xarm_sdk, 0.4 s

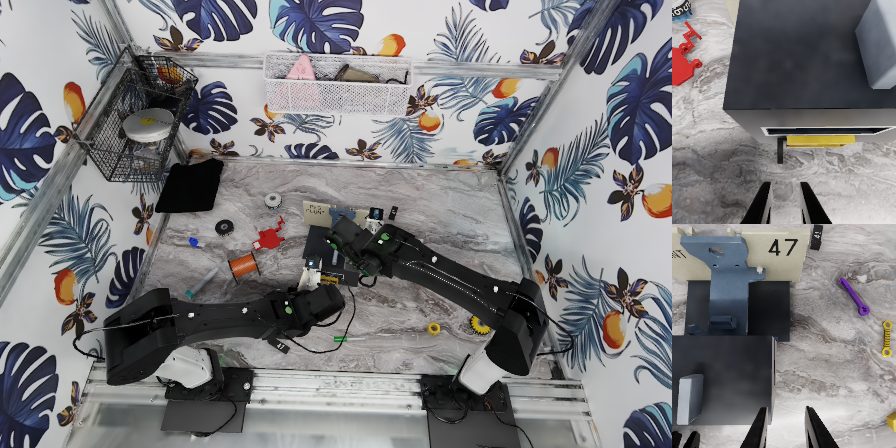R 269 -63 188, 51 -6 -86, -15 -99 -1, 26. L 223 67 96, 72 -11 -69, -14 -99 1, 19. Camera -144 17 936, 56 0 -83, 3 -100 2
right.set_servo_cartesian([269.3, -63.4, 187.6, -179.0, -30.9, -9.0])
right.set_gripper_position(234)
left.set_servo_cartesian([223.3, 66.6, 95.7, 178.9, -46.4, -7.3])
left.set_gripper_position(170)

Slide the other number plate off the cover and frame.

right.set_servo_cartesian([269.3, -63.4, 187.6, -178.9, -30.8, -9.1])
right.set_gripper_position(233)
left.set_servo_cartesian([238.3, 64.8, 83.5, 178.7, -45.9, -7.6])
left.set_gripper_position(162)
